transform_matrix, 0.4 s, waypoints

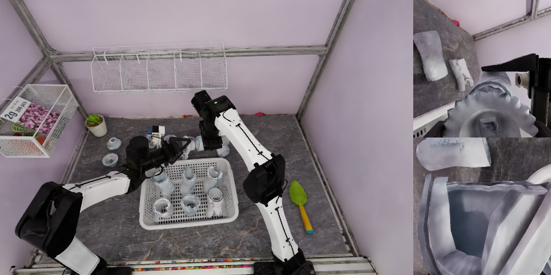R 427 -69 197, 26 8 -96, -95 -17 -27, 60. L 394 23 218, 56 -81 -18, -19 -33 92, 69. Camera -116 -50 876, 64 -1 -77, -3 -100 -1
right matrix: 0.185 -0.949 0.257 0.427 -0.982 -0.171 0.077 -0.069 -0.029 -0.267 -0.963 0.197; gripper: 0.060
left matrix: 0.808 -0.194 0.556 0.394 0.478 -0.334 -0.812 0.023 0.343 0.922 -0.177 0.218; gripper: 0.069

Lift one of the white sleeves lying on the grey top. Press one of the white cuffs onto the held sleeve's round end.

right matrix: 0.182 -0.950 0.255 0.428 -0.983 -0.168 0.077 -0.069 -0.030 -0.265 -0.964 0.198; gripper: 0.020
left matrix: 0.816 -0.190 0.545 0.399 0.474 -0.319 -0.821 0.017 0.330 0.929 -0.170 0.219; gripper: 0.027
